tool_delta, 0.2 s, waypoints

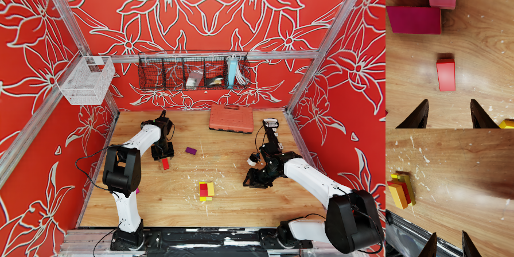R 232 785 310, -46 89 -2, 89 46 0, 33. L -160 798 454, 0 100 -2, 97 0 25, 50. Camera 869, -2 78 63, 100 2 0

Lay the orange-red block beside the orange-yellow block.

R500500500500500500499 L503496507500500496499
